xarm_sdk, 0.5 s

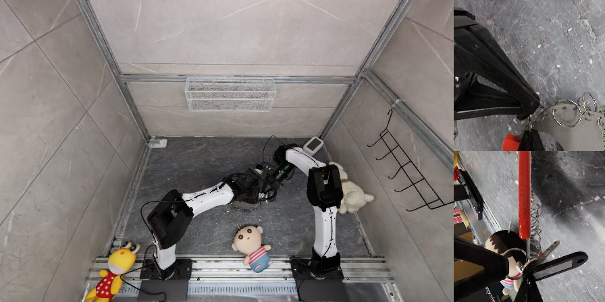R 300 -113 108, -50 61 -62, 31 -54 -78, 2. L 295 -76 121, 33 -51 -79, -84 23 -50, 2. Camera -96 75 905, 63 -1 -78, 0 -100 1
right.set_servo_cartesian([299.9, -113.3, 108.2, -128.4, 4.4, 35.7])
right.set_gripper_position(20)
left.set_servo_cartesian([295.1, -76.4, 120.7, -147.7, -20.7, -117.6])
left.set_gripper_position(17)

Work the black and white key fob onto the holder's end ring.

right.set_servo_cartesian([302.4, -109.9, 108.3, -128.2, 3.1, 35.5])
right.set_gripper_position(153)
left.set_servo_cartesian([289.0, -72.4, 116.8, -151.0, -22.8, -113.9])
left.set_gripper_position(3)
